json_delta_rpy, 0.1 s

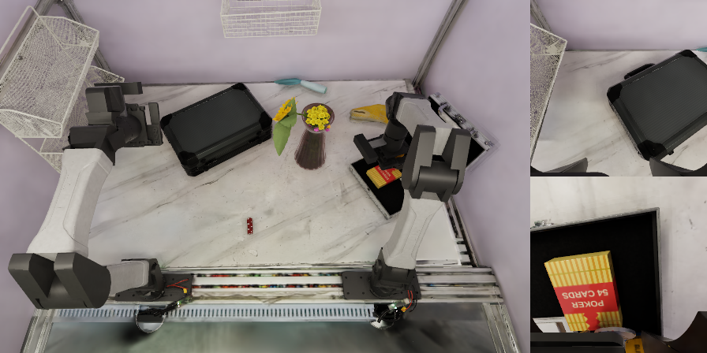R 376 -411 39, -9 -4 -100, 95 30 -10, 62. L 339 308 230, 74 2 -67, 2 -100 -1, 74. Camera -144 -16 887, 48 2 -88, -1 -100 -2

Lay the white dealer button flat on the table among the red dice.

{"right": {"grip": 0.77}}
